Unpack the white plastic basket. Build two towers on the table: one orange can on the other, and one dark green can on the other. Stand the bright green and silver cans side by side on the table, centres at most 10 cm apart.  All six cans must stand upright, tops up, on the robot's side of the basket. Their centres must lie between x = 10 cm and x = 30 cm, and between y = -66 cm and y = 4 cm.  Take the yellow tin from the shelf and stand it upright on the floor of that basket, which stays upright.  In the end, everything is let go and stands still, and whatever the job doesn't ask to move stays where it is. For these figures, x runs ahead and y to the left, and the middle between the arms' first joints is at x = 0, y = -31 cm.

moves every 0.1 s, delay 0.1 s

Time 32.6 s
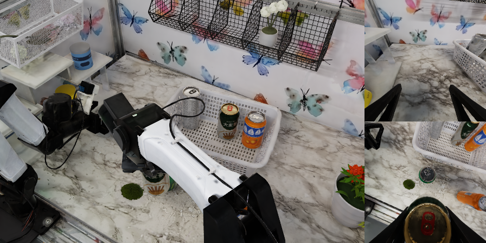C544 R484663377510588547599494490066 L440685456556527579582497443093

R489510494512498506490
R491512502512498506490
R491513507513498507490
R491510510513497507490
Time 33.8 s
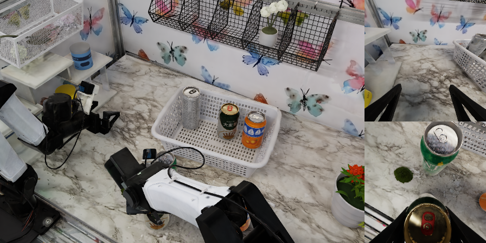C544 R483689372505586551600496498066 L440685456556527579582497443093

R491490509507498505490
R492493508506498504490
R493496505505498504490
R494496504504498503490
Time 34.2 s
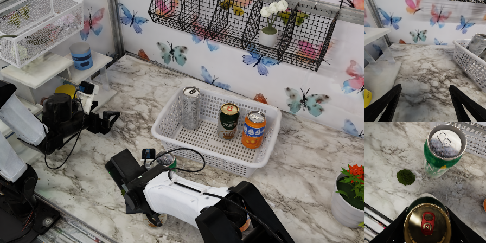C544 R482690373502584554600498499066 L440685456556527579582497443093

R495496502503498502490
R496495500
R497495499
R497495499
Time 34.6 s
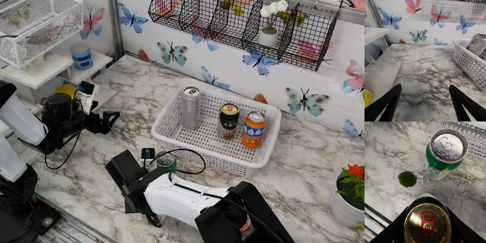C544 R481690374501583556600499500066 L440685456556527579582497443093

R498496499
R498495499
R498495499
R499496500
R499496500
R499496500
R499496500
R499496501
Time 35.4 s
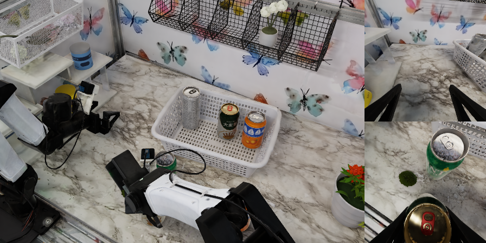C544 R481690374500583556600499501066 L440685456556527579582497443093

R499496502
R499496502
R499496503
R499496503501501501522
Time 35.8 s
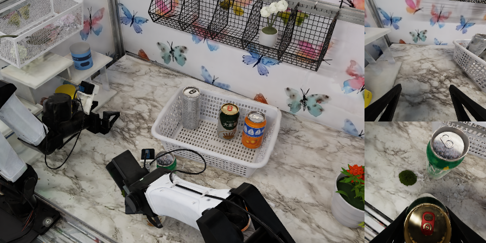C544 R481690373500583555600499501066 L440685456556527579582497443093

R499496503501501501522
R498497503501501501516
hold
R500503501
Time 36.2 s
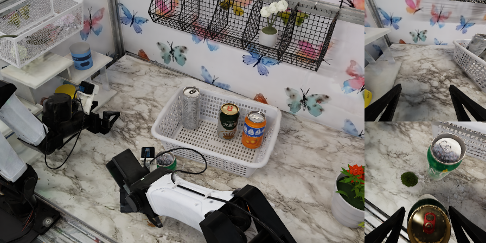C544 R480688374499582557600501501086 L440685456556527579582497443093

R501503500
R501494501500501499500
R502485501
R505471508502500499500
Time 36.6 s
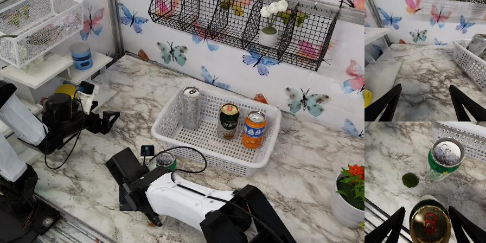C544 R480686375498582558600502501086 L440685456556527579582497443093

R509463514503499498500
R514465522503499498500
R518472527503498497500
R518485530502497497500
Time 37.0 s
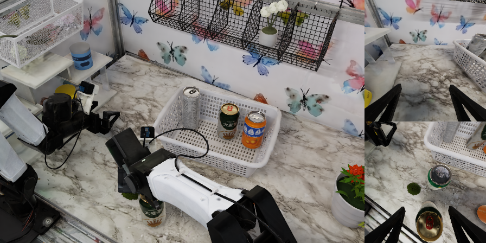C544 R481674382498578563600503499086 L440685456556527579582497443093

R515496531501495497500
R511503534501494497500
R508503538502493499500
R506500540503493500500
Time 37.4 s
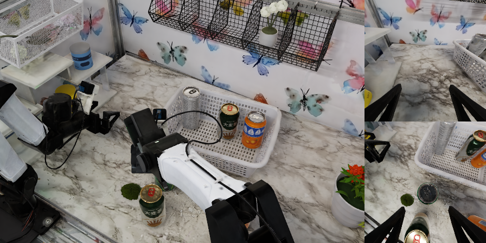C544 R488671392501576565600500498086 L440685456556527579582497443093

R505497543504493501500
R504496543505493501500
R505497543505493501500
R505497542505493501495
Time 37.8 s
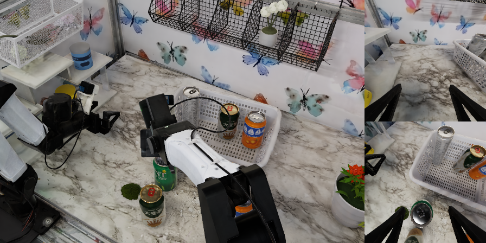C544 R492670406501573568600500499086 L440685456556527579582497443093

R506497543505493501500
R505497543505493502500
R505498543505493502500
R506498543504493501500
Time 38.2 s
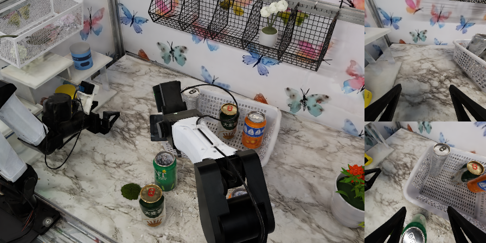C544 R497668421499569572600500501082 L440685456556527579582497443093

R506499543504493501500
R506499543505493501500
R506500542505493501500
R506501542504494501500
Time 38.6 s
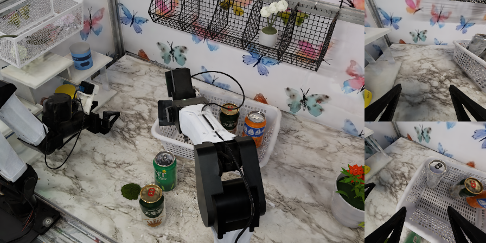C544 R501667432498566575600500503082 L440685456556527579582497443093

R506500543504494501500
R502502529503494501500
R502503525502494501500
R502505522502494501500
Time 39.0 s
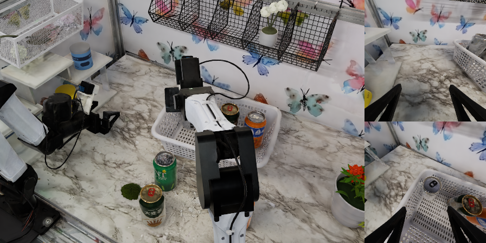C544 R505665445497562578600500504082 L440685456556527579582497443093

R501504524502495502500
R502508520501495501500
R502508518500495501500
R499508513500495501500
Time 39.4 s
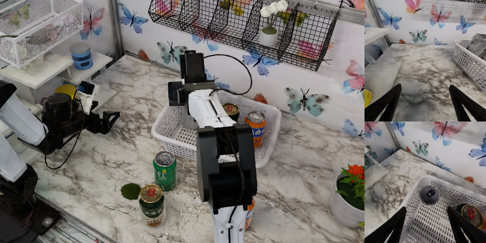C544 R507664452496560580600500505082 L440685456556527579582497443093

R498508511500495501500
R498510508499496501500
R499510510499496501500
R500510510499496501500
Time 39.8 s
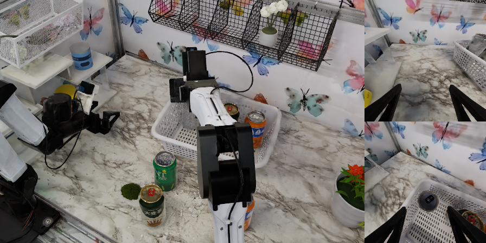C544 R507663455495558581600501506082 L440685456556527579582497443093

R500510510499496501500
R500511510498496501500
R499512507498496501500
R498514504497496500500
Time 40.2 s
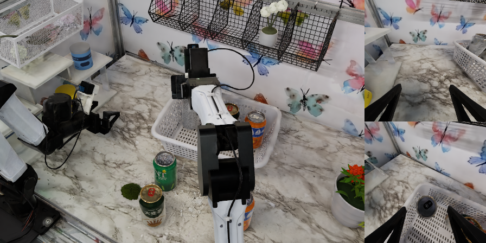C544 R508662457495557582600501506082 L440685456556527579582497443093

R497515500497496500500
R497514500497496500500
R497514501497496501500
R497514501497496501500
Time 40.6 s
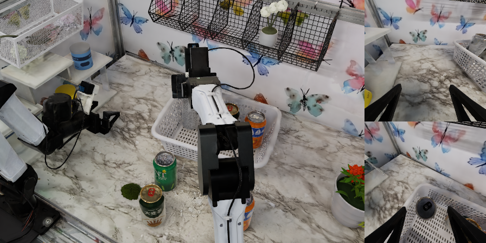C544 R508662458494557582600501507082 L440685456556527579582497443093

R497513500497497501500
R498509500
R498503500
hold
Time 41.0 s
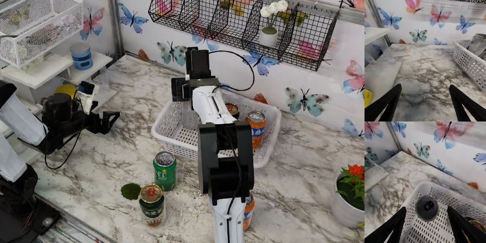C544 R507666458491559580600502509082 L440685456556527579582497443093

hold
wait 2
R501506501
R501514502
R501524504
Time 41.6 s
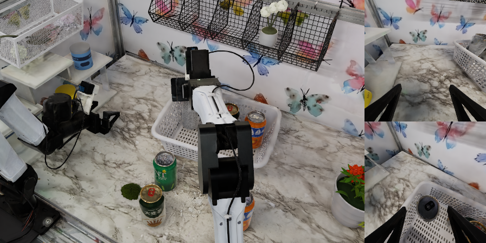C544 R507666458491559580600502510082 L440685456556527579582497443093

R501533505
R501539505
R501539505
R501531505
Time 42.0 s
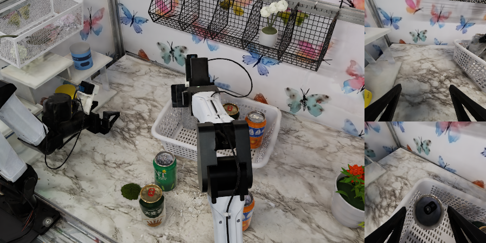C544 R507674459491560580600502510082 L440685456556527579582497443093

R501523505
R501512504
R501507502
R501504500502500500461
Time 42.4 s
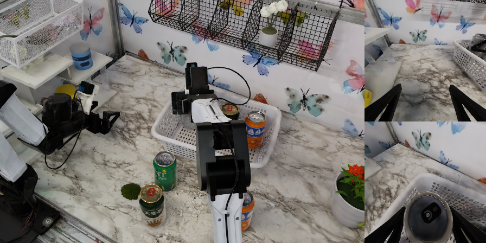C544 R507681460491560580600502509082 L440685456556527579582497443093

R501505499501500500461
R501506498500501500479
R500507498500501500486
R500506497500501499486
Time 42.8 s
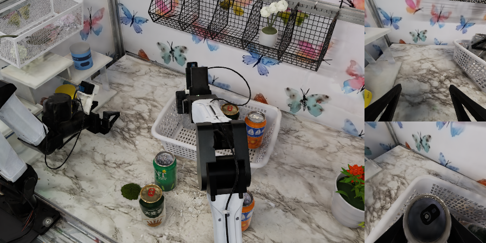C544 R507680461491558581600502510057 L440685456556527579582497443093

R500506497499500500486
R501496497
R503486497
R502467490
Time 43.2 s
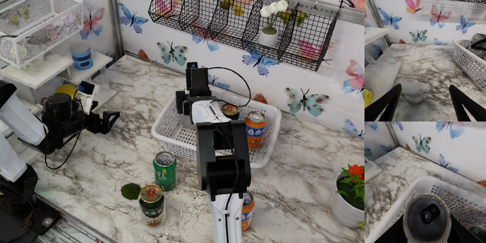C544 R507680461491557582600502510057 L440685456556527579582497443093

R503448483498499499490
R502427474499498499490
R502429477
R501430488507499501490
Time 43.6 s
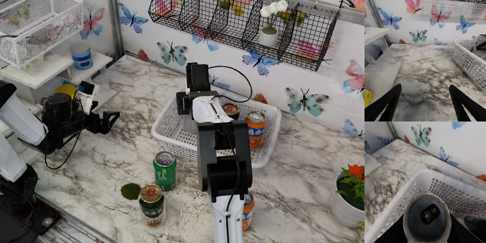C544 R508680456492566575599501510057 L440685456556527579582497443093

R499411490512498501490
R499414496514498502490
R499413499516498502490
R499416505519499502490
